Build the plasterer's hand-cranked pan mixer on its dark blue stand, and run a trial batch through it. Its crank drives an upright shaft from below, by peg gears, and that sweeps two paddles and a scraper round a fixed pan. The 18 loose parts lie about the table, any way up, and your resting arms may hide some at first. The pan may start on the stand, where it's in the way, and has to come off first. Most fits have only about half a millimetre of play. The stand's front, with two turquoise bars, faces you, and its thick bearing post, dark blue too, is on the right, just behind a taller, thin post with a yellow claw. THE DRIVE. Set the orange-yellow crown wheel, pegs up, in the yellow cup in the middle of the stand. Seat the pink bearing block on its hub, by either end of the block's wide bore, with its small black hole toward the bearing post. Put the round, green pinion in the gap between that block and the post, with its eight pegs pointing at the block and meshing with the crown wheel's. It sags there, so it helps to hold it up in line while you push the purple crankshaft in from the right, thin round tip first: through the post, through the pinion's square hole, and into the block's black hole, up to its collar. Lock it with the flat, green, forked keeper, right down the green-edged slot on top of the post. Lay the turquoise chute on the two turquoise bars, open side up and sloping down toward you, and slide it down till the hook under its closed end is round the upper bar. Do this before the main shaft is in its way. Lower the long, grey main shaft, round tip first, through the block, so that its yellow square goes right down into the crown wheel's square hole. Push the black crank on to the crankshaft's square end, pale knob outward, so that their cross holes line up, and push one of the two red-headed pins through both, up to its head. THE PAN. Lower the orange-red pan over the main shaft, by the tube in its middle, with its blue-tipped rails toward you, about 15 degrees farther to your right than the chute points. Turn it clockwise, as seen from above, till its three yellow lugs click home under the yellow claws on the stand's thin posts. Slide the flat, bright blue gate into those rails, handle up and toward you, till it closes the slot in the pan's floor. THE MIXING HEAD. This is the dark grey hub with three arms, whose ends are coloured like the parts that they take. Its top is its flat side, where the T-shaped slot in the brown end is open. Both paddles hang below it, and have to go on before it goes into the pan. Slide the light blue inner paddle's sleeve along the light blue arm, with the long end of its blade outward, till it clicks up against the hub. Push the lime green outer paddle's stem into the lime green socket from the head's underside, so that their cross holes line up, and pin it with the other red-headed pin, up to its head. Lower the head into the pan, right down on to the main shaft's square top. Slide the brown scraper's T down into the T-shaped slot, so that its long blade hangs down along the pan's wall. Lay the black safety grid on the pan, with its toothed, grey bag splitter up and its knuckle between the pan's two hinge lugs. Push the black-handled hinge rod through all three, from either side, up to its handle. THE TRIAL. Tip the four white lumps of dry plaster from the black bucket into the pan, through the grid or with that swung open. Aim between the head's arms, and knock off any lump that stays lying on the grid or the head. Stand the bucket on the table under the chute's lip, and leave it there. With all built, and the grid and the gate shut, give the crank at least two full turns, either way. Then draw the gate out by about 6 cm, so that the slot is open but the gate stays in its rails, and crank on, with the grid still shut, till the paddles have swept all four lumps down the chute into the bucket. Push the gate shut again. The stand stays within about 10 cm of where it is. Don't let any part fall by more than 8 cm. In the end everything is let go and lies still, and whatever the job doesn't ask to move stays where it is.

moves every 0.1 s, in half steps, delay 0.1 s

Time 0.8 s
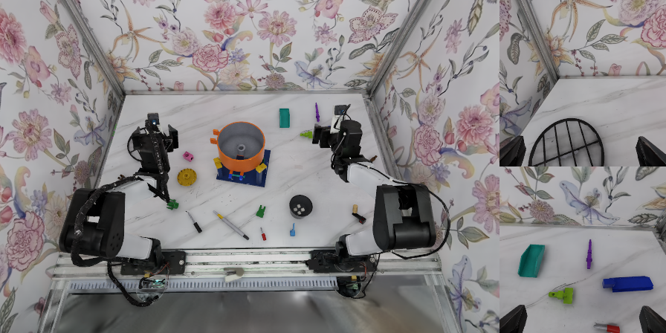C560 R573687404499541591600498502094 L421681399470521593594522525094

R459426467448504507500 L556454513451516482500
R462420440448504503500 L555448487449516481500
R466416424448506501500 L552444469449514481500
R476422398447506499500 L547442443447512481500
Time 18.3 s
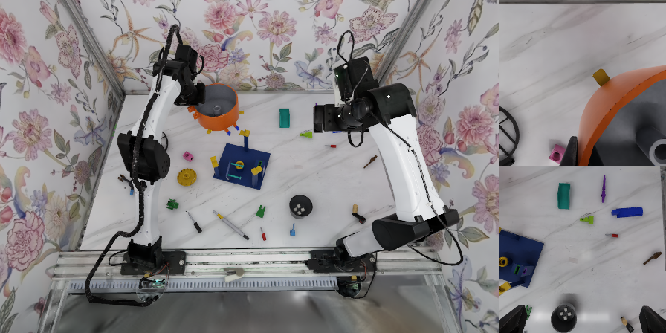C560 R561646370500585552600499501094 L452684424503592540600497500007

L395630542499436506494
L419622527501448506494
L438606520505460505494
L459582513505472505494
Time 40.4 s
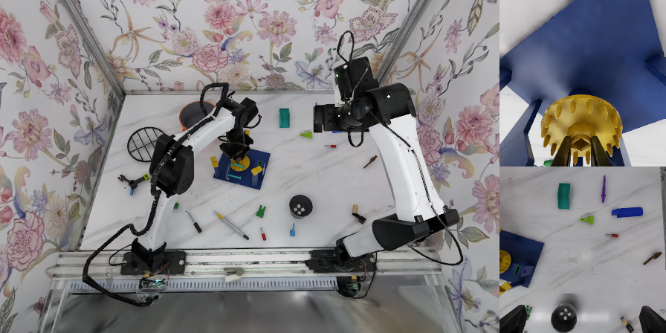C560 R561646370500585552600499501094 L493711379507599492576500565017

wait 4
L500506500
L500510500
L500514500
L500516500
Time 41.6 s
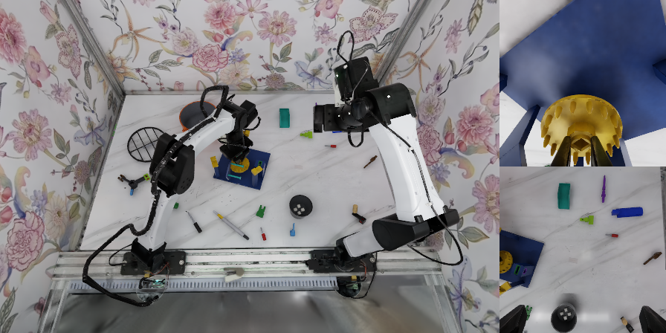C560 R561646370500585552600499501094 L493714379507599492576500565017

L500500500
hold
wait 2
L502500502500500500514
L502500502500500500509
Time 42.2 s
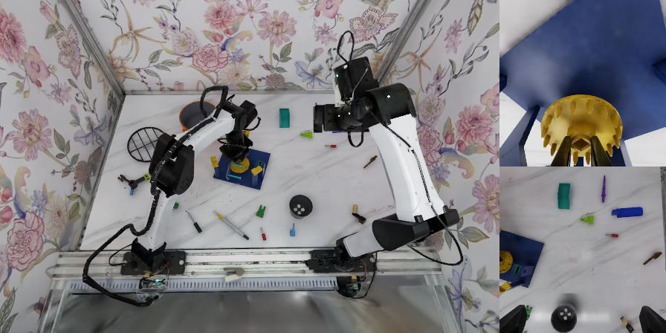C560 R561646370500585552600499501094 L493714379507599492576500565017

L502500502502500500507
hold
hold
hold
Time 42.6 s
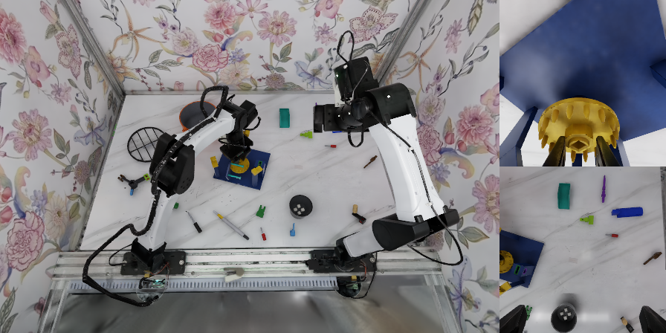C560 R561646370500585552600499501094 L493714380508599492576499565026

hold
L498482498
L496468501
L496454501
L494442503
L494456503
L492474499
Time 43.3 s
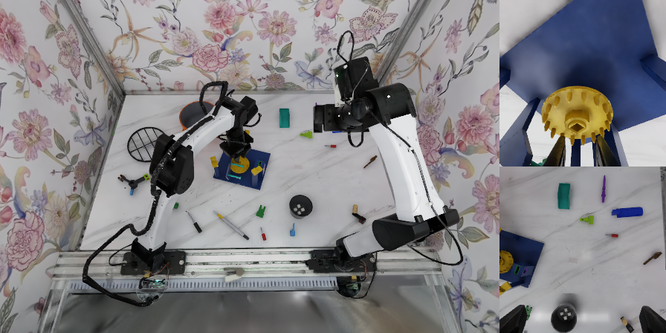C560 R561646370500585552600499501094 L493709380508599493576498565026

L492486497
L494488501
L496488503
L497488504
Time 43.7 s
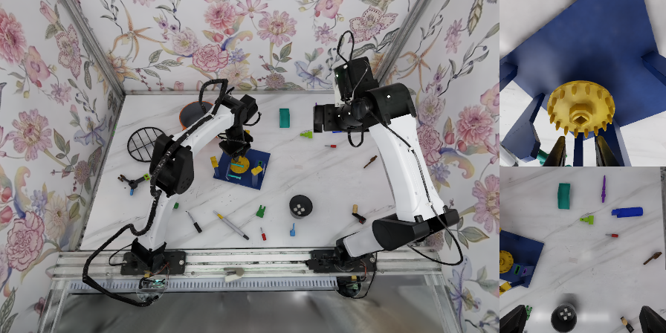C560 R561646370500585552600499501094 L493708379507599492576500565026

L497490504
L499492504
L498494502
L500494502
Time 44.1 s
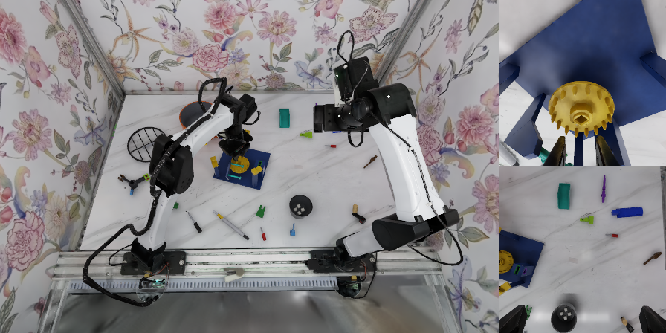C560 R561646370500585552600499501094 L492707380507599492576500565026

hold
hold
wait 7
L493482509502498498512
L486466518502496498512
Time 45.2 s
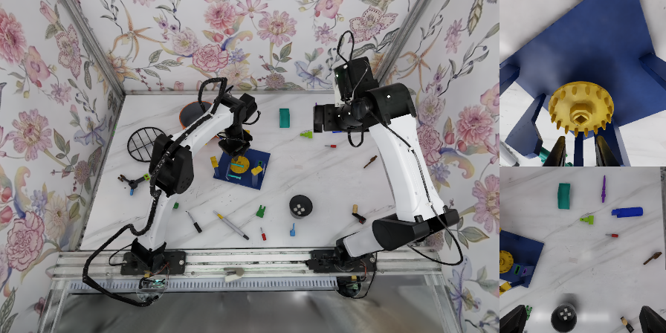C560 R561646370500585552600499501094 L492707380507599492576500565028

L452458535506492499507
L421464543504486501500
L380488542503480506500
L361492545507478505500
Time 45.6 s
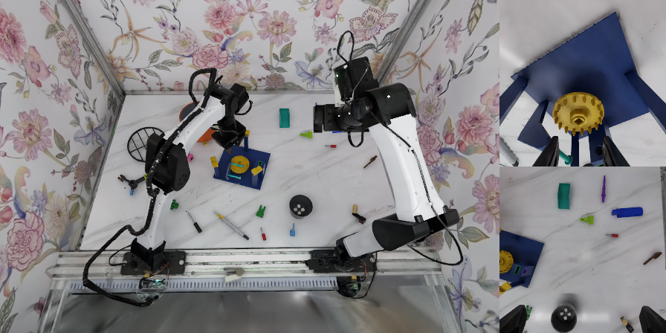C560 R561646370500585552600499501094 L485701387509600496572496569037

L351502536509478507500
L355512533513478506500
L368532525513482504500
L380546520513484504500
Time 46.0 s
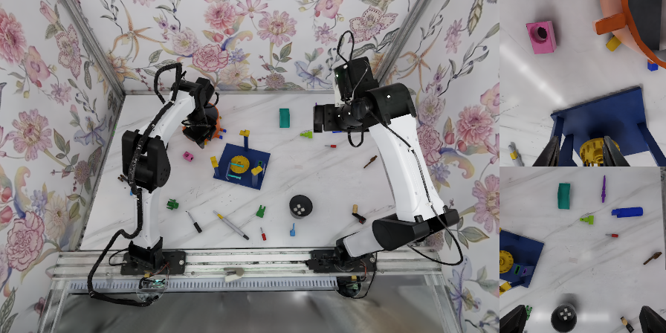C560 R561646370500585552600499501094 L463701391506600498562498579037

L407552516513488504500
L429554513513490504500
L459546513512496502500
L479540513512500500500
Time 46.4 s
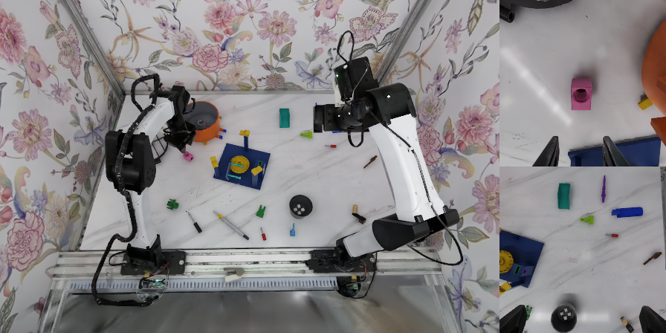C560 R561646370500585552600499501094 L443710391503600499552499585037

L494522515512502500500
L500508512510502499500
L499500510508500499500
L499500504506500499500
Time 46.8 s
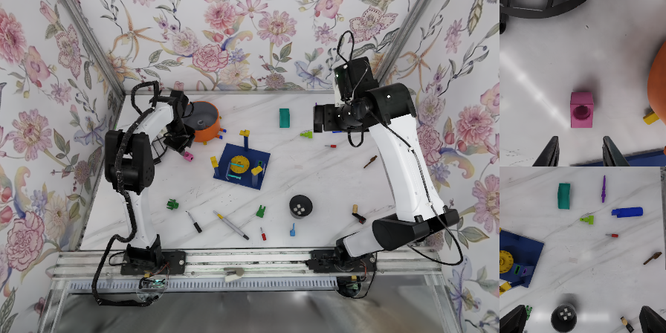C560 R561646370500585552600499501094 L442714392503600502553497585037

hold
hold
hold
hold
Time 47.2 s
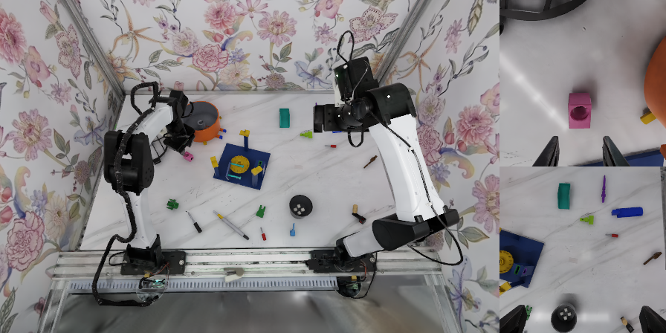C560 R561646370500585552600499501094 L442714393503600504553495585037

hold
hold
L502514498499500506512
L504528497497502510512
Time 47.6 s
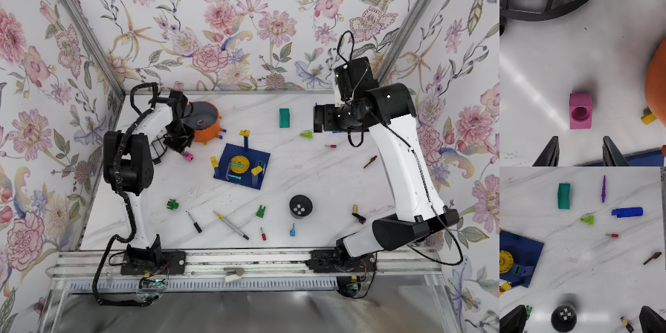C560 R561646370500585552600499501094 L441714392503600504553495585039

L502540498497502510507
L500550500497500506500
L500556502
L503558504
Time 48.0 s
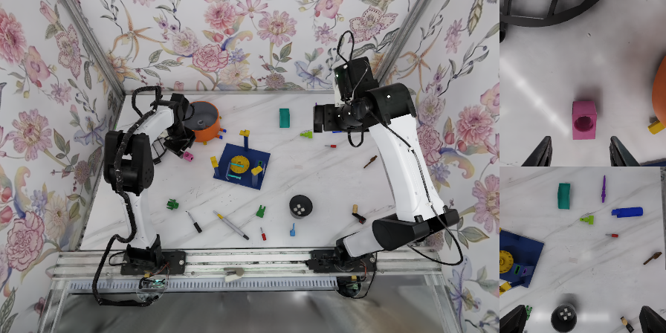C560 R561646370500585552600499501094 L441717392500600505553496585049

L502550502
L504542499494498503500
L504534497492498503500
L503532496492498503500
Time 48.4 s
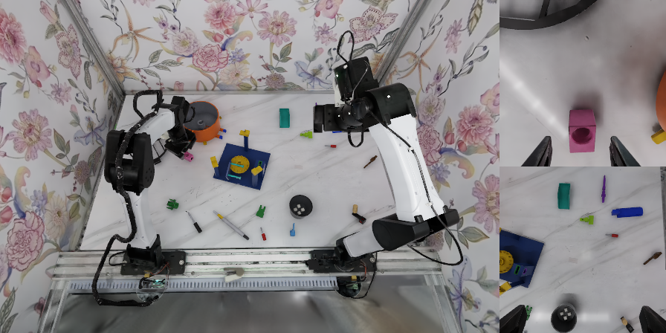C560 R561646370500585552600499501094 L440720393499600506553495584049

L503532496492500501500
L503532496492500501500
L503526494492500501500
L503516496
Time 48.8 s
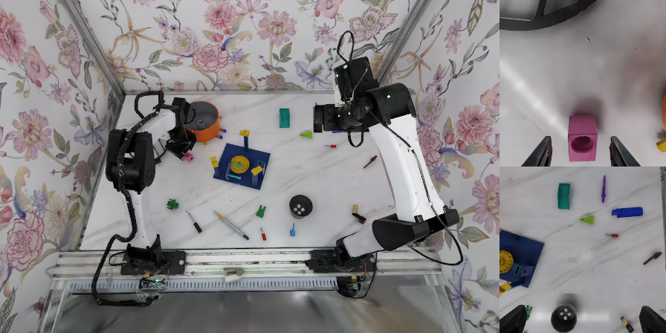C560 R561646370500585552600499501094 L440723393499600504553497585049

L504504499
hold
hold
hold
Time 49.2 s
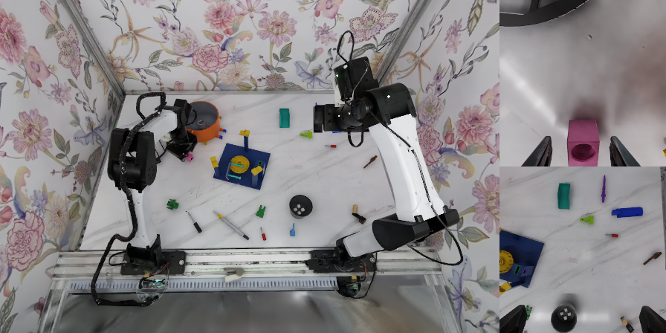C560 R561646370500585552600499501094 L441724393499600503553498585049

hold
L500498502500500500460
L500498502500500500460
L500498502500500500470
L500498502502500500478
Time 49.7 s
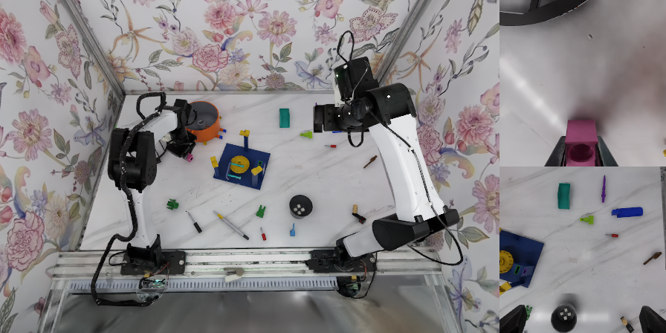C560 R561646370500585552600499501094 L441724393499600503553498585023

L500496502502500500478
L500498502502500500478
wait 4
L500480500
L500462498
L506434503
L513412508
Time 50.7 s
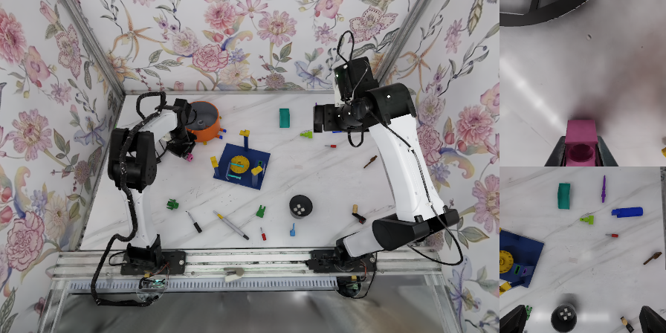C560 R561646370500585552600499501094 L441724393499600503553498585023

L538388513502496498490
L560380510502490498490
L593392500499484496490
L613418487493480495490
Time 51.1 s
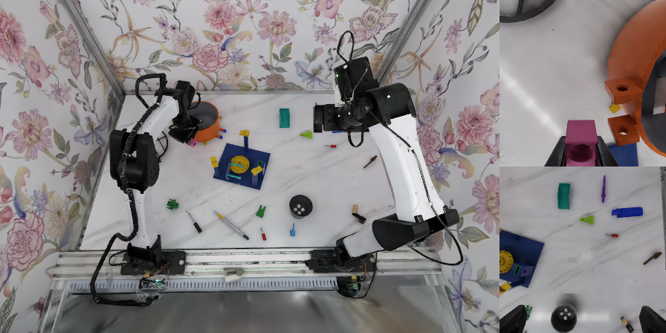C560 R561646370500585552600499501094 L449705400501599512552490585023

L627456467487476496490
L632476458485474494490
L632490442483470494490
L631494438485468494490
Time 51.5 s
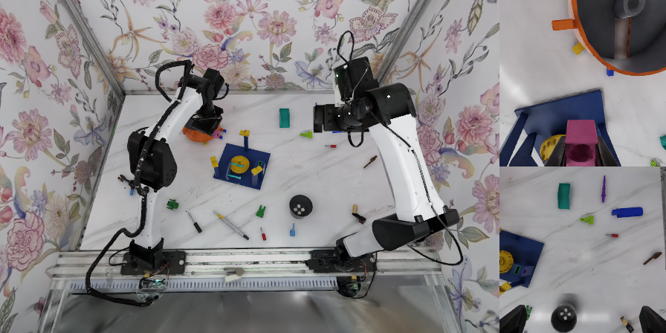C560 R561646370500585552600499501094 L472695399504599513546487588023

L614506429483468496490
L599518424482470498490
L560530423478474503490
L531538429479478507490
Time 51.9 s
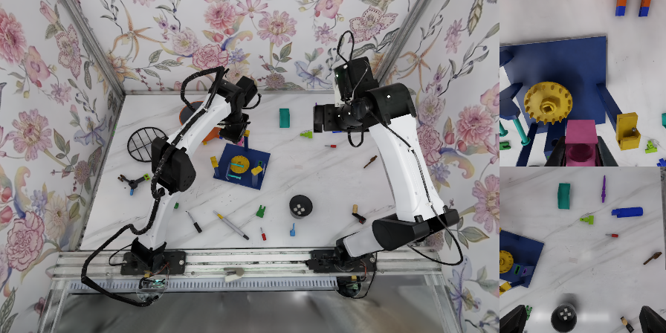C560 R561646370500585552600499501094 L493695389505599510537489592023

L503542445481482507490
L489542459484488504490
L489530477494492499490
L496516486501496494490
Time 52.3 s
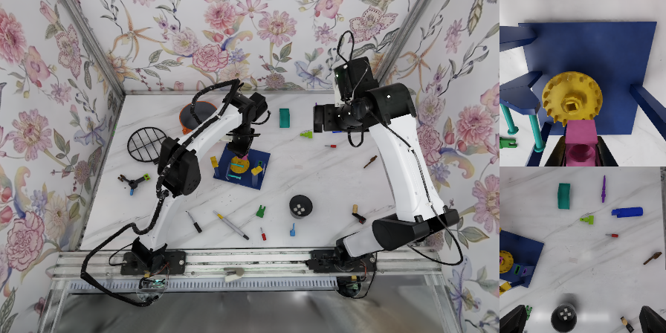C560 R561646370500585552600499501094 L495705381497600499530501595023

L501502492505496491490
L503498494507498489490
L503490496505498491490
L503486496503498492490
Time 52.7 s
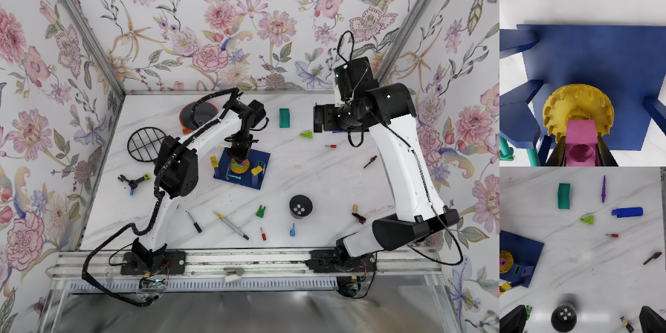C560 R561646370500585552600499501094 L494710380497600500529501596023

L503484496501498494490
L501484494
L501484494
L501484494
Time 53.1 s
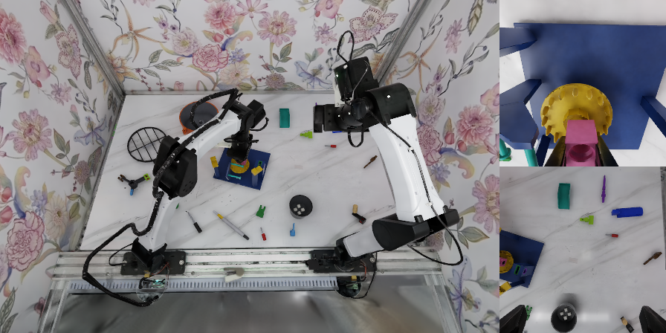C560 R561646370500585552600499501094 L494710380498600501528500596023

L499484492
L499486492
L499490494
L498496498
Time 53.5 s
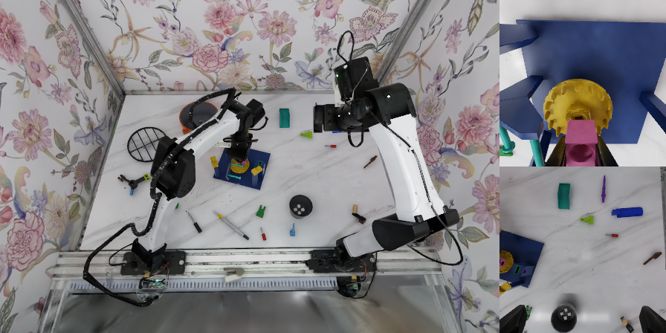C560 R561646370500585552600499501094 L494708379500600501528499596023

hold
L498504498
L498504498
L498504498
L498504498
L498504498
L498502498
L498502498
hold
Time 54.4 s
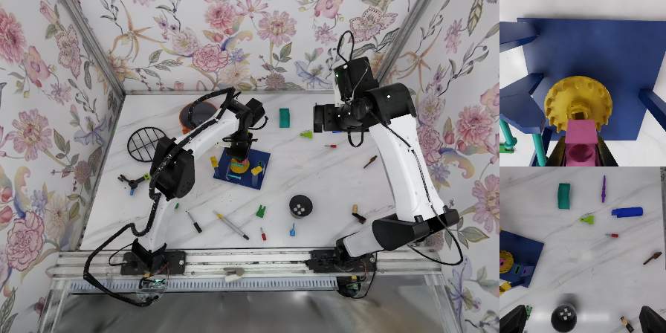C560 R561646370500585552600499501094 L495708379501600501528499596023

hold
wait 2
L500502500503502504490
L502502498503502510490
L498502500506502513490
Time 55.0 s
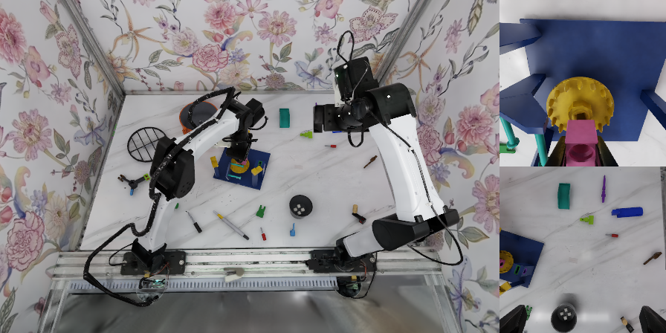C560 R561646370500585552600499501094 L494708379500600501528499596023

L496502501506502517490
L497504504506502515490
L493508507506500515490
L493512507504500514490
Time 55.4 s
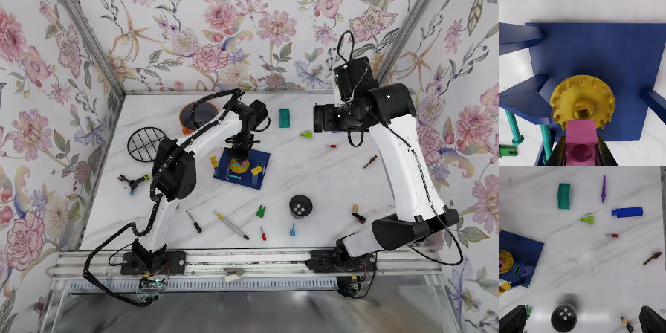C560 R561646370500585552600499501094 L494706378496600503530498595023

L495512505503500510490
L499512504503500508490
L499510504503500506490
L499510504
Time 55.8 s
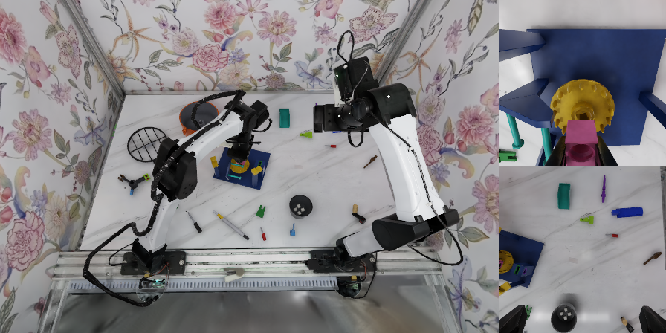C560 R561646370500585552600499501094 L494707378493600504530498595023

L501512504
L501510504
L501506504
hold
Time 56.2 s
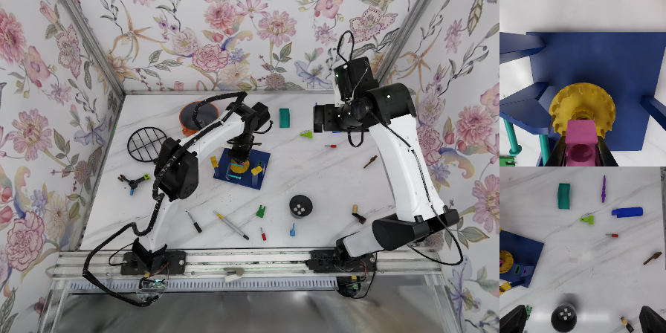C560 R561646370500585552600499501094 L493708378490599505530498595023

L503498504
L502496502
L502498502
L502498502
L502498502
hold
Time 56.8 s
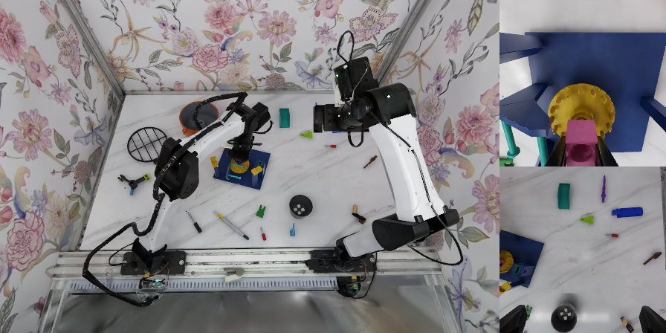C560 R561646370500585552600499501094 L493708379490599505530498595023

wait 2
L498502500
L496508503498498500490
L496512501
L496518501
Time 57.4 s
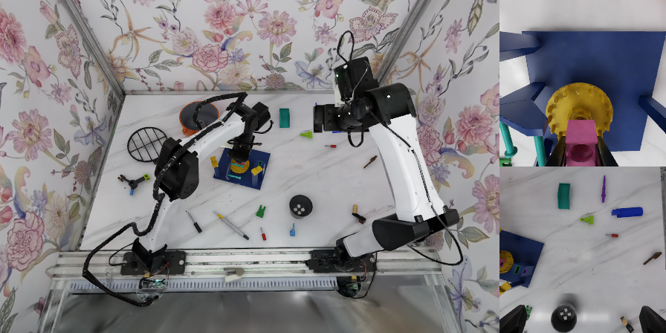C560 R561646370500585552600499501094 L494708379491599506530497595023

L496522499
L496526497
L494524497
L494518497
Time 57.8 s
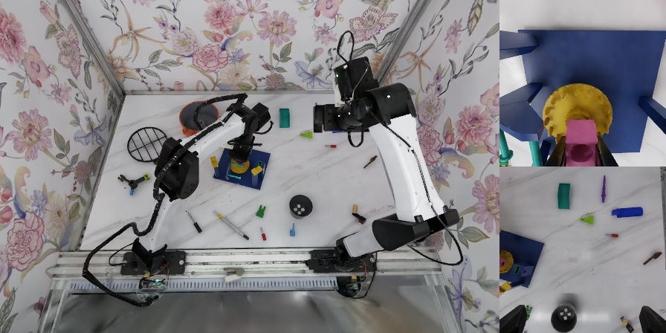C560 R561646370500585552600499501094 L494710379491599506530497595023

L494516497
L493516495
L493514495
L493514495
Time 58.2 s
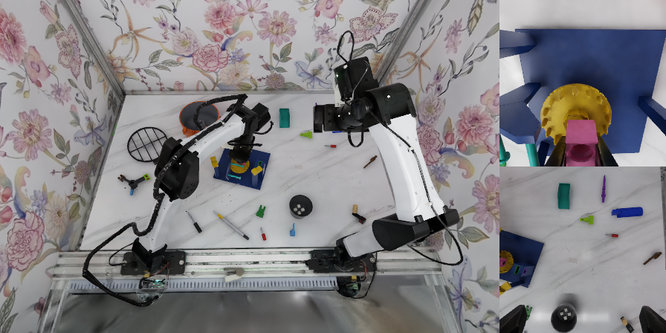C560 R561646370500585552600499501094 L494710380491599506530496595023

L493514495
L495514493
L495514493
L500500500500500500490
hold
L500498500
L500496500
hold
L500494498
L497494496
L496492497498500500490
L495490495
L495490495
L495490493496500501490
L495490493
L495490493
L495490493
L495490493
L495490493
L498490498
L503490504
L505490505
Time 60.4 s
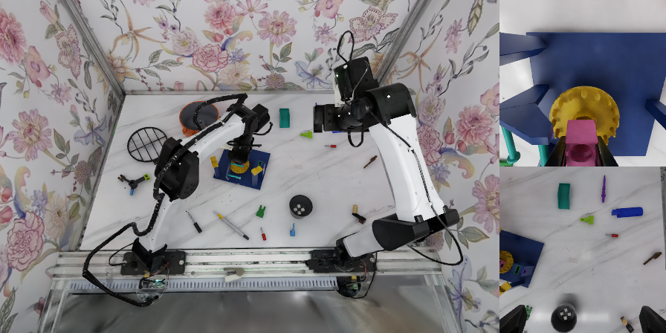C560 R561646370500585552600499501094 L493710378490599504530500596024

L503494506
L503496506
L503498504
L503498504
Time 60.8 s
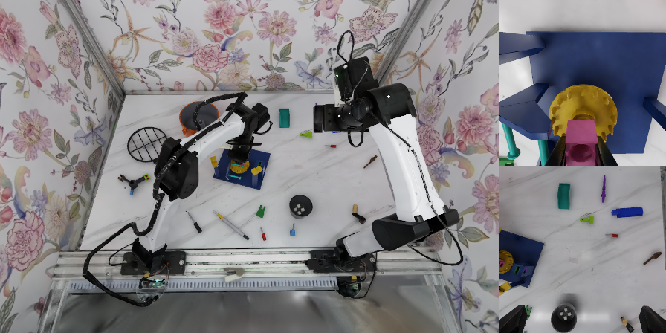C560 R561646370500585552600499501094 L493709378491599504529499596024

L503498504
L503498504
L503498504
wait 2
L502506502
L502512502
L502516502
L500522500
L497522496
L495520495
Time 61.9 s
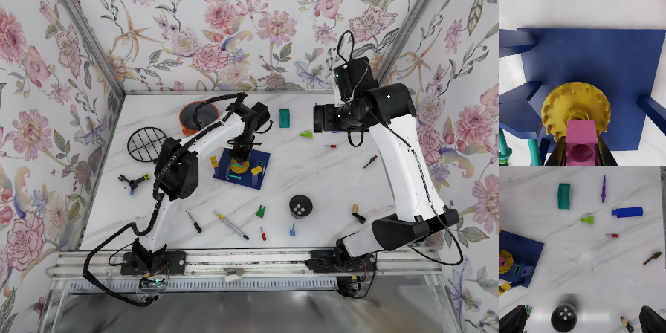C560 R561646370500585552600499501094 L494709380492600506529497596024

L495516495
L495516493
L493516493
L493516493
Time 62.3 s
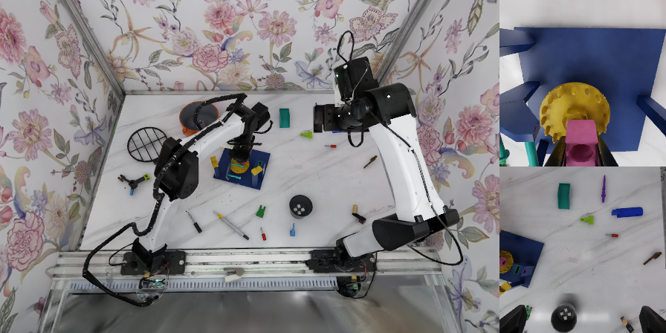C560 R561646370500585552600499501094 L494710380492600506529496596024

L495512493
L495512493
L496506497498500502490
L498500498
L498496498500500500490
L500494500
L500492500
L500490502
L500490502
L500490500
L498494498
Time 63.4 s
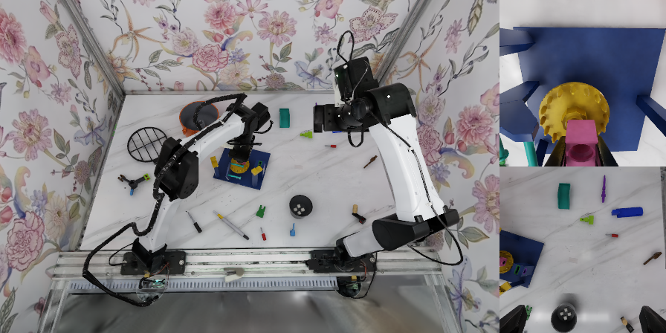C560 R561646370500585552600499501094 L495710380493600506529496596024

L498494498
L500494500
L500496500
hold
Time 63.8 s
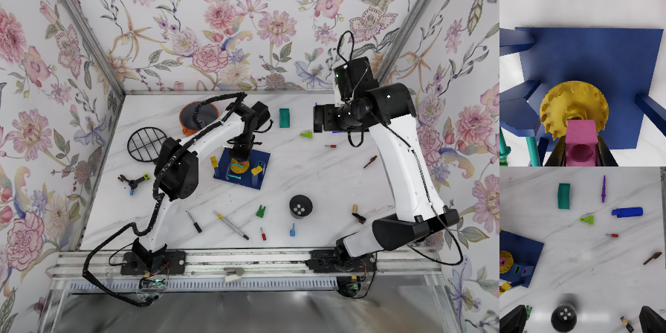C560 R561646370500585552600499501094 L495708380493600507529496596024

L498506498
L498506498
L500504498
L500504498
L500504500
L500504500
L500504498
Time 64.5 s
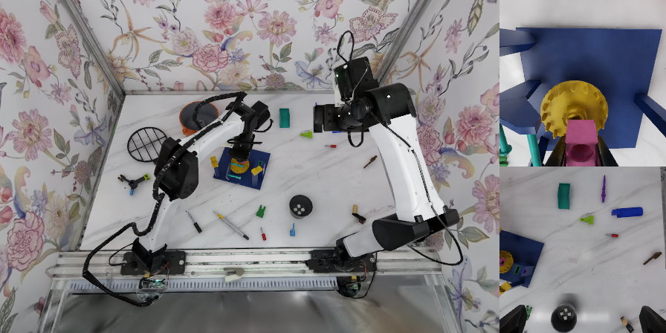C560 R561646370500585552600499501094 L494708380493600506529496596024

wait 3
L500506500
L500512500
L500512500
L500516500
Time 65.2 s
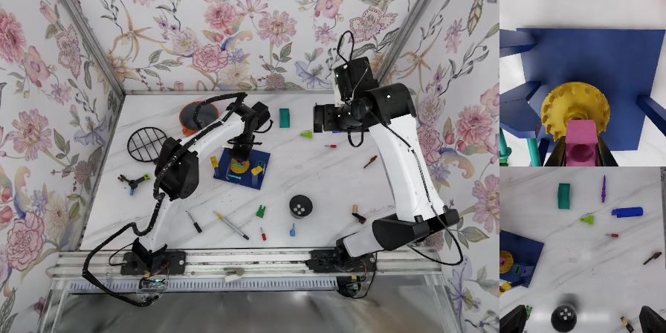C560 R561646370500585552600499501094 L494709380492600505529497596024

L503516504
L503514504
L500500500500500500490
hold
